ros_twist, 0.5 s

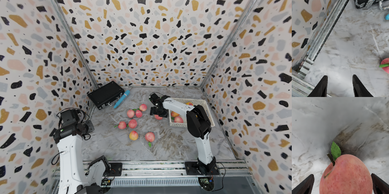R 370 -56 38, 14 -3 -99, -19 -98 0, 93. L 199 421 175, 42 24 -87, 50 -86 1, 40. Camera -57 65 790, 64 -2 -77, -1 -100 2

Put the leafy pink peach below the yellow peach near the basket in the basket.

right_twist: {linear: {x: 0.000, y: -0.001, z: 0.032}, angular: {x: -0.01, y: -0.01, z: 0.00}}
right_gripper: {position: 0.048}
left_twist: {linear: {x: 0.000, y: 0.000, z: 0.000}, angular: {x: 0.00, y: 0.00, z: 0.00}}
left_gripper: {position: 0.040}
